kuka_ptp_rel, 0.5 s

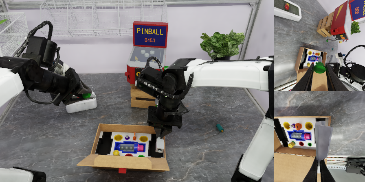R joints 54 86 68 -64 -2 60, 169 -69 124, 6 14 -99, -12 -98 -15, 8. L joints -16 55 58 -49 23 -44, 242 163 242, 50 -55 -67, 11 -73 68, 27. Camera -357 22 678, 81 -3 -58, -4 -100 0

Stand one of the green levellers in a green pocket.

R: PTP_REL {A1 -0.15, A2 0.47, A3 0.78, A4 -0.66, A5 -0.16, A6 -0.30}
R: GRIP(0.0)
L: PTP_REL {A1 3.78, A2 9.69, A3 7.56, A4 -13.87, A5 -3.38, A6 24.67}
L: GRIP(16.6)
